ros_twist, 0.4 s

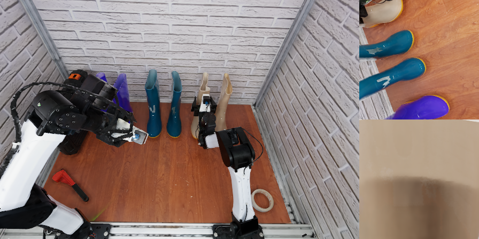R 594 -190 191, 98 0 20, -1 -100 3, 79. L 240 103 385, 40 -40 -82, -77 34 -54, 60. Camera -111 -42 868, 64 -3 -77, 0 -100 4

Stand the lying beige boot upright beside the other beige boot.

right_twist: {linear: {x: -0.065, y: -0.007, z: -0.005}, angular: {x: 0.01, y: 0.01, z: 0.00}}
right_gripper: {position: 0.080}
left_twist: {linear: {x: 0.000, y: 0.000, z: 0.000}, angular: {x: 0.00, y: 0.00, z: 0.00}}
left_gripper: {position: 0.060}
